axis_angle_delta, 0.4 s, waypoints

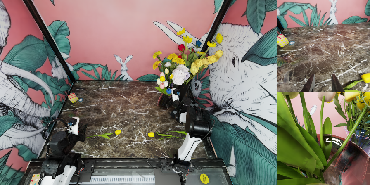R 458 -284 160, 86 51 -6, 51 -86 0, 68. L 195 273 180, 92 -17 -35, -18 -98 0, 28. Camera -118 -53 882, 63 -2 -77, 0 -100 2

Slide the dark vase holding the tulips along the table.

right position: -1.8 3.0 0.8; rotation: 0.80 -0.49 -0.34 0.4; gripper: 6.1
left position: 0.0 0.0 0.1; rotation: 0.83 -0.44 0.34 0.4
